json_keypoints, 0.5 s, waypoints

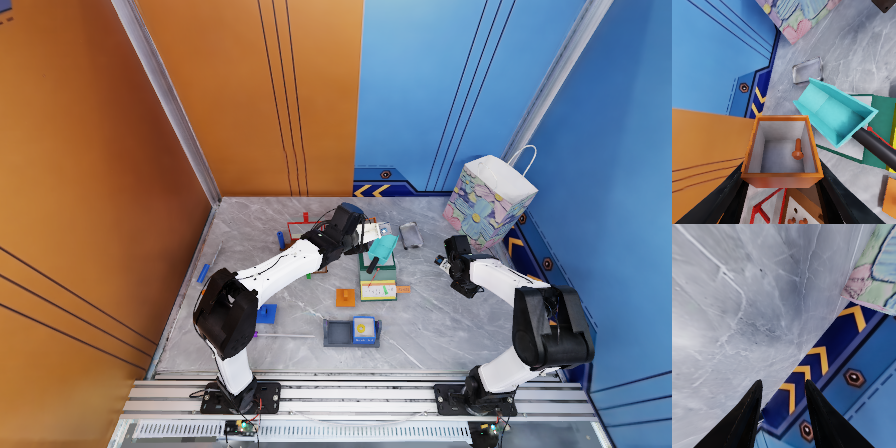R 312 -381 72, 25 -57 -79, 61 -54 58, 43. L 408 -18 215, 68 -44 -59, -72 -23 -66, 62. Camera -124 54 879, 64 1 -76, 1 -100 0
{"right": {"points": [282.1, -313.2, 166.8, 292.1, -364.2, 54.1, 331.0, -398.3, 90.8]}, "left": {"points": [326.7, 34.8, 285.0, 379.2, -27.1, 187.7, 437.7, -8.4, 241.6]}}

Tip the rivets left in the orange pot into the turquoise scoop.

{"right": {"points": [282.0, -313.2, 166.8, 292.0, -364.2, 54.0, 331.1, -398.3, 90.9]}, "left": {"points": [328.0, 36.7, 285.1, 395.3, -21.2, 201.9, 424.3, -11.8, 228.6]}}
